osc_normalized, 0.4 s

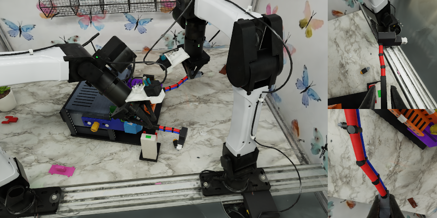R 307 -216 197, 1 0 -100, 95 31 0, 14. L 111 -69 205, -29 -66 -70, -91 42 -1, 24. Camera -307 -70 685, 69 -6 -72, -10 -100 -1

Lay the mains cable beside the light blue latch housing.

[0.000, 0.000, 0.000, 0.000, 0.000, 0.000, 1.00, 0.001, 0.000, -0.001, 0.001, -0.005, 0.003, 0.53]
